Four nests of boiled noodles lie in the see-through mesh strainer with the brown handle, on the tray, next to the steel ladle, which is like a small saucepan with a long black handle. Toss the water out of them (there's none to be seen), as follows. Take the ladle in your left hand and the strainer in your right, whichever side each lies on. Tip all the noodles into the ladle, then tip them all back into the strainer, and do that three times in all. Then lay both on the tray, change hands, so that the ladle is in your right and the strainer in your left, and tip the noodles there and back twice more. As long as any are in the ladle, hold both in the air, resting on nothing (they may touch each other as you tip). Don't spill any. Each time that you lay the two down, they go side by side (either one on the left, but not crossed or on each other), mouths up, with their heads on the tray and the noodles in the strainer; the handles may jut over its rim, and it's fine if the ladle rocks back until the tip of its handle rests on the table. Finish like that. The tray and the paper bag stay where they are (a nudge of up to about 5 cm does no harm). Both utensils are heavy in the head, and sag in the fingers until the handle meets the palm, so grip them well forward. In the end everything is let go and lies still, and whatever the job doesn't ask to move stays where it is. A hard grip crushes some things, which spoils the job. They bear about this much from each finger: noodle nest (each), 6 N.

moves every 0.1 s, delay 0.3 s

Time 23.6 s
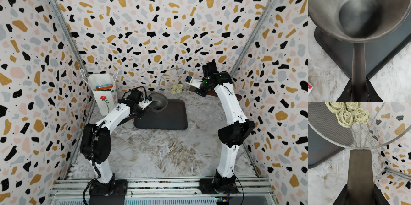C550 R573654407497583555548453574037 L484689387527586543569514429018

R480506506500494507490 L513512490493507496490
R480505507500495507490 L512511491493506495490
R480505507500495508490 L512511491493506495490
R480505507500495508490 L511510492494506495490
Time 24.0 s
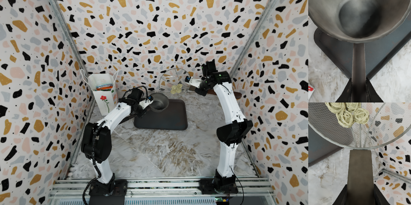C550 R573654408498583555544451575037 L485688387527586542567514427018

R483503506501496507490 L509506493496504496490
R488499505501497506490 L506501496498503497490
R493497503502498504490 L504499498
R497498501 L502499499
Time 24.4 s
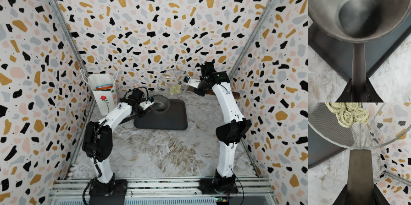C550 R570656409495584554544453577037 L486691386530588537565510424018

hold
hold
R502502497
R502501497
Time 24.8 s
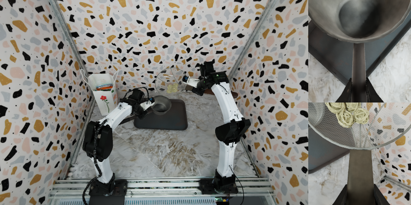C550 R568655410490582556543453577037 L488691385533587535563507423018

R502499497
R502497498
R502497498
R502497498
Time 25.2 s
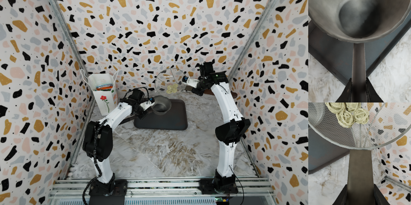C550 R567656410490583555543454577037 L488691385533587535563507423018

R502497498
R500496495506501496490
R498495492513501492490
R495490489520501489490
R491476493527500487490
R489467499532499487490 L500498502
R490467501533500486490 L500498502
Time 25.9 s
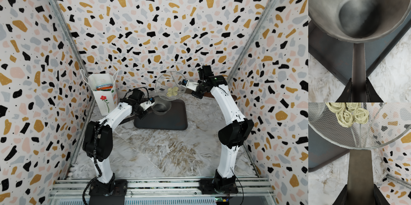C550 R568661406494583555542452577037 L488691385533588535563507423018

R492471501533501486490 L500498502
R493472501532502485490 L500498502
R493470499533503485490 L500498502
R494468499532504487490 L500499502
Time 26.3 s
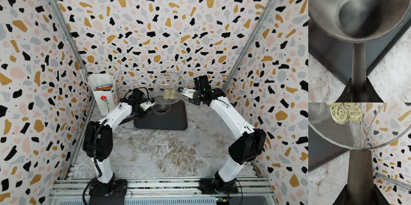C550 R563659399499573569533436569037 L488691384533588535563506423018

R498466502528505491490
R500465503527506493490
R501465504525506494490
R501469501523506494490
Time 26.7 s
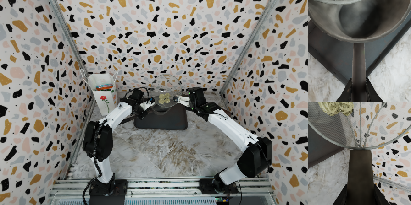C550 R558660393505555584518417553037 L488691385533588535563507423018

R500472500521505495490
R502474501518506497490
R503477500518506496490
R503480499519506494490
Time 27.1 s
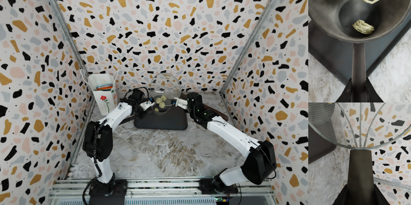C550 R556657392507540591512409539037 L488691385533587535563507423018

R503484497520505492490
R503485498516505493490
R505483501512506496490
R506480503510506498490
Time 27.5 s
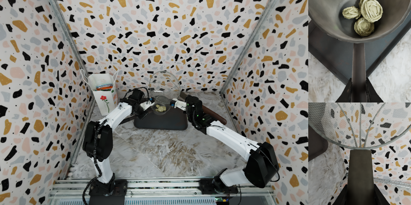C550 R555654390508528596508404527037 L487691385533588535563508423018

R507483502508506500490
R506488501506505499490
R506491501504505499490
R505494501503504499490
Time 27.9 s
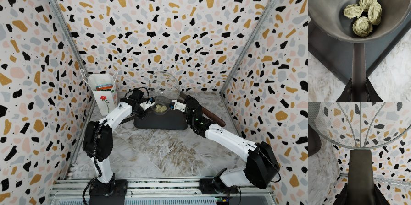C550 R554653390510520598504402519037 L487691385533588535563508423018

R503497500502503500490
hold
hold
R499503501
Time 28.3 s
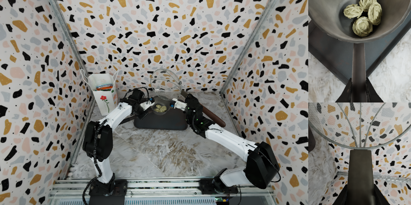C550 R555651390513516598504401516037 L487691385533588535563508423018

R499504501
R499504501
R499504501
R499503501
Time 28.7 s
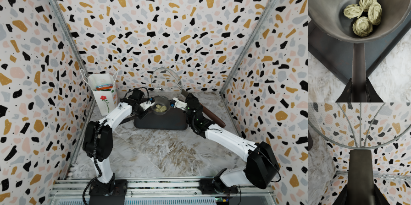C550 R556649390514514598505401514037 L487691385533588535563507423018

R499503501
R499504501
R507504501493500503490 L491499499
R515506502487500507490 L480498499501500501490
R524507502483500511490 L467497498502501501490
R533501502482501514490 L455496496503500502490
R526497499487501513490 L462493496503500502490
R523500495486500514490 L464486496505502503490
R522505493484499515490 L466484496506503503490
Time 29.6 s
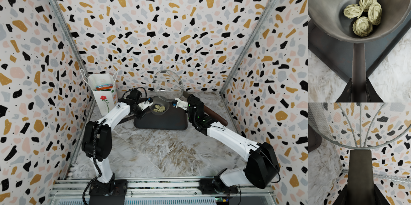C550 R559653391514524596507403523037 L485692385533588535563507423018

R522513491481499516490 L465479497506504504490
R524518488479501517490 L463475499506504505490
R517526484478500518490 L467468503507503506490
R510532481478500518490 L473460506508504507490
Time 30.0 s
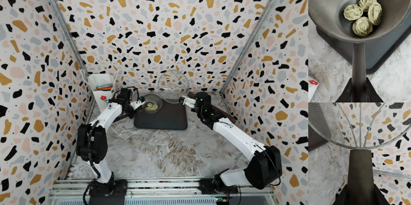C550 R570656392513542590520410539037 L470689386530587540564513424018

R503525484483499514490 L485463504507504505490
R496529485483499514490 L491459506509503507490
R491535485481500515490 L494458507510502508490
R492529488484500512490 L494467503507501507490
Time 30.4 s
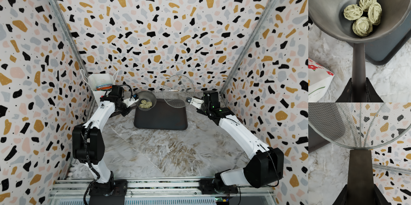C550 R577664389508560580534423554037 L461683389527585545562521424018

R487534486482501512490 L499464506509500509490
R481535485481501513490 L505462507511501510490
R482529486484501512490 L505467506510501510490
R474525485481501513490 L509470510514501511490
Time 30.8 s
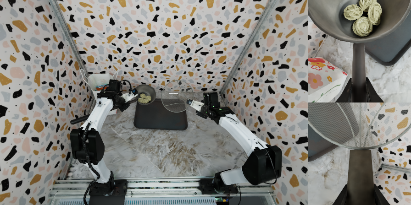C550 R576672386502571571542435564037 L459673393524582552558531425018

R465519483480501514490 L510474513517499513490
R454512483479500515490 L514477516521499515490
R450508482479501515490 L519478519525499516490
R463505482482501511490 L511480517522497512490
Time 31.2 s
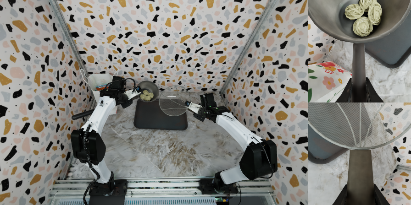C550 R572681384496579561549449570037 L464666395520579557552541425018

R469504481481502510490 L509479518524496512490
R473505481480502510490 L509476520527496513490
R478505483479502510490 L508475519531495514490
R482505483479501510490 L507473517534495514490
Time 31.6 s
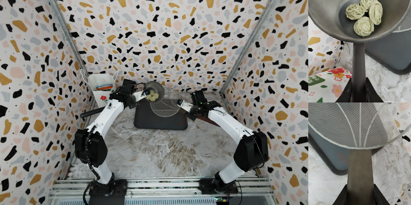C550 R557682383486585550554464576037 L473667398514574566540557428018

R490505482480500509490 L503472512536495513490
R495504482482500507490 L499469508538494512490
R498504482485499505490 L495466505540492511490
R500504483488499504490 L493462503541491509490
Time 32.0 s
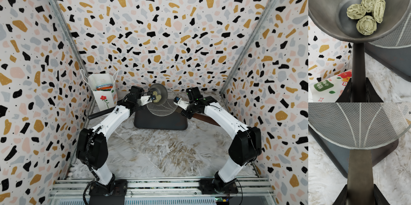C550 R551682383479589540559478578037 L479671399508563577525573437018

R501504485490499503490 L495458501542491508490
R500504486490499502490 L496454500541491506490
R500504486491499502490 L493449502536491501490
R500503488492499502490 L492449502534490499490
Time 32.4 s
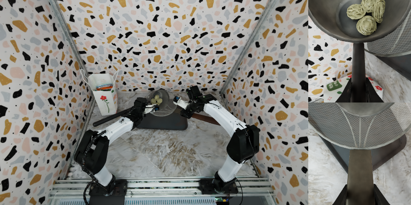C550 R550682382476591535559485579037 L482678396503547588507588453018

R501503490494499501490 L491453501531490497490
R501502493496499500490 L491461498528490497490
R501501496 L491470497525490497490
R500501498 L493477496524491499490
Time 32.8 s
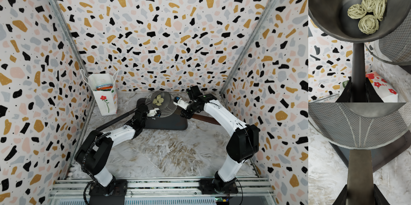C550 R550683380474592531559490580037 L485676395503529596496596471018

L492481494525492500490
L491481493524492500490
L490478494520492497490
R499498503 L488475496516492493490
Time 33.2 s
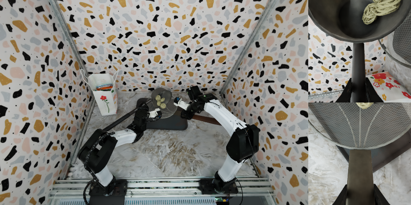C550 R550683378474593527559494580037 L486672394502509600490599491018

R499497503 L487477496513492491490
R499497503 L487484497509493491490
R499497503 L487491497506493493490
R499497503 L488496497504493494490
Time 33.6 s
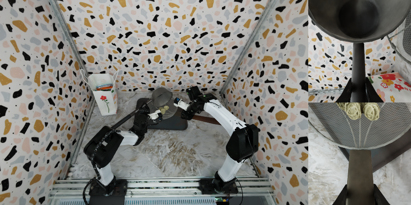C550 R550684377474593526559494580037 L487671393502498600484599503018

R499497503 L489499498503494495490
R499497503 L492500498502496496490
R499498502 L496501499501498497490
R500498501
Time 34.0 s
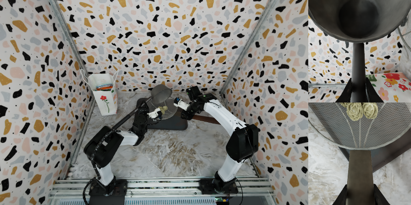C550 R550684377474593526559494580037 L485666393499490600488599509018

hold
hold
L502501500
L502502500
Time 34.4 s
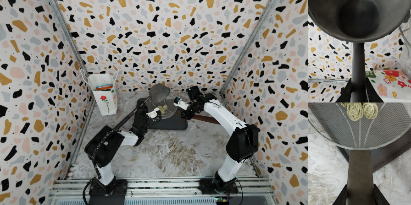C550 R550684378474593527559494580037 L483666392495489599490599511018

L501502500
hold
hold
hold
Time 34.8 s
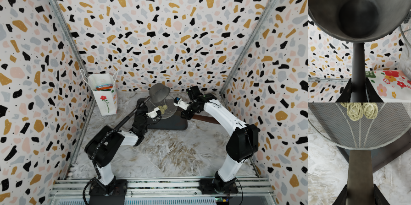C550 R550684378474593527559493580037 L483666392495489599491599511018

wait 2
R511501500 L492499504493500496490
R522502501 L483497507487499491490
R535504501 L473493510482499489490
R543505499500500500490 L463483512482498486490
R534505496 L468477511487498487490
R531504496500496501490 L471480509486498486490
R530503497501495502490 L474488506483500485490
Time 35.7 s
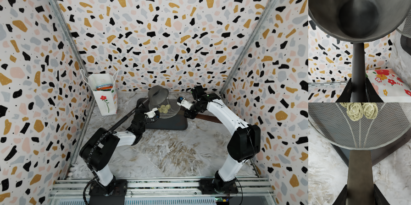C550 R558684380476593528560491579037 L479670394495503600496600497018

R520503496500495503490 L482493503485501489490
R520496499500496503490 L482499499483500488490
R518489502501495502490 L484503495482500486490
R517478507501495502490 L485509493480500485490
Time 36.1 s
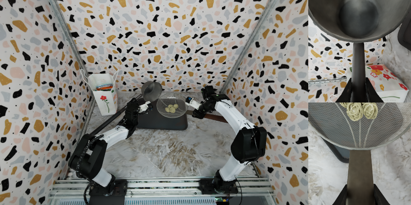C550 R571685381478593530561489579037 L469666398493517598510598483018

R516468512502495502490 L485512491481499484490
R509476510500496503490 L490505491486498487490
R503482508497496503490 L495508491486498487490
R500486505494496503490 L499510492485499486490
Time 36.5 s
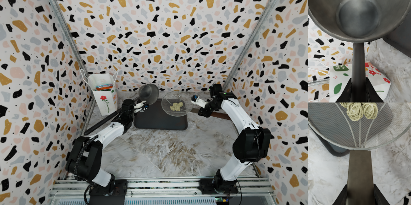C550 R579679384479592534559484579037 L464673397496538593522591464018

R497493502493496503490 L499503495490499488490
R494487504496497503490 L504510496487498488490
R490482504497497502490 L510519495484498487490
R489488503496497502490 L509516497486499490490
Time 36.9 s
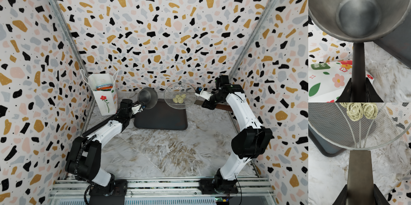C550 R583669390480589540557478579037 L462680394499552586532581451018

R486488507497498501490 L516520494483499489490
R480489507497497500490 L523521492481499488490
R476494513499497498490 L532515491479499486490
R476499517501497497490 L539509488478499485490
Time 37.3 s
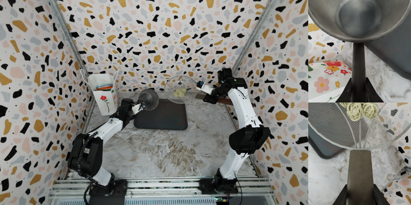C550 R583658394480587544555473579037 L465687393505562578544568442018

R478507521502498496490 L542501482477500485490
R480512528504499496490 L542496478476500485490
R482514531507499495490 L534495476475500486490
R482511533510499494490 L528497474474500487490
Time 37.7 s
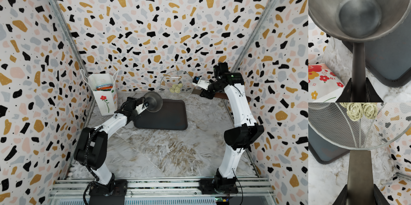C550 R575652399479585548550467580037 L474693393513574566554550433018

R484507526515499493490 L516501475475500489490
R485506520517500491490 L509504476476501491490
R488501508520501489490 L503505478480502494490
R491481501527501488490 L499503481483502495490
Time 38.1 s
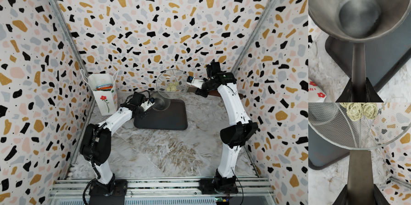C550 R570653405483583553545459579037 L487690390526580553562529427018

R492470497531501488490 L500496486489503496490
R494465498534502489490 L500492490493504497490
R493466500535503489490 L500493491495504499490
R493470500535504489490 L498496489495504500490
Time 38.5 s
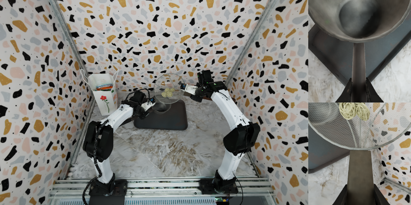C550 R565661403491579561536446576037 L488693387531586541565512425018

R491472498534504489490 L497498489494504501490
R491471497533504490490 L497498489495504501490
R496469501528505494490 L497498490495504501490
R498466503527506497490 L497501491496504502490
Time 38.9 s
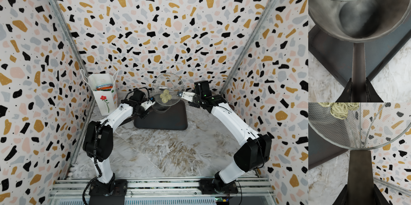C550 R561659396497563578523425562037 L489691387533585540566510425018

R499466503526507498490 L497502491496503502490
R499470500525507499490 L498503493497502502490
R498473499522506500490 L499502496
R501475501518506501490
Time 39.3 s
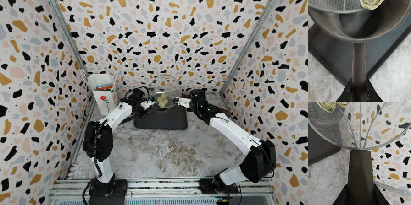C550 R558658393501548588512413548037 L489690386534586537564508424018

R502477500519506500490 L501499502
R502481498520506498490 L502498503
R501486495520505497490 L502497504
R502487497517505497490 L502497504
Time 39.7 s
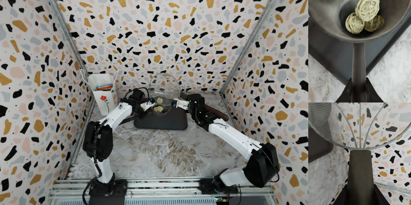C550 R555655392502535594507407535037 L488691384533588534563506423018

R504485500514505500490 L502497504
R506482501511506503490 L502497504
R506484501509506504490 L502497504
R506489500507505504490 L502497504
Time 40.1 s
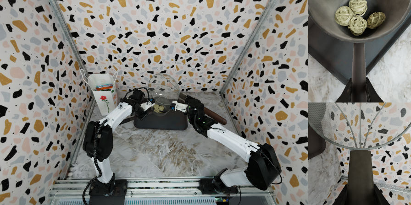C550 R554655390503524597501403524037 L488692383533588533563506423018

R505491500506505504490 L501498503
R505493500505504503490 L501499502
R503495500503503503490
R502497500502501502490
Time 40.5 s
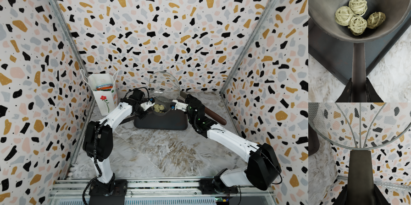C550 R555652391505519598501402519037 L488691384533588534563507423018

R500499499
hold
R499502500
R499502500
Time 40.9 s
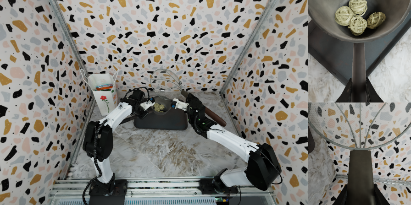C550 R556650391508515599503401515037 L488691385533588535563507423018

R499502500
R499502500
R499502500
R499502500
R499502500
